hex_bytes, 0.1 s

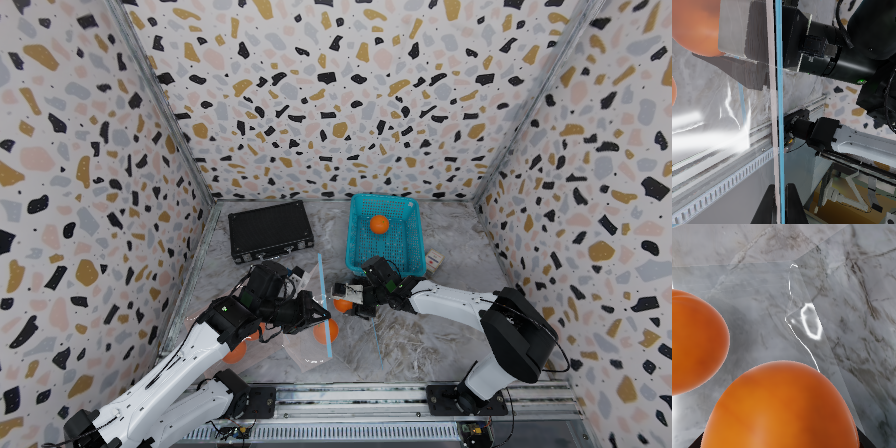R 52 807 355, -63 76 15, 6 -15 99, 63. L -11 656 254, 83 55 12, 54 -84 8, 3. Camera 882, 2 77 64, 100 -2 0

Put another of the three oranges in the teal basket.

7FC8067FB8008008005F8800800800800800800FFF
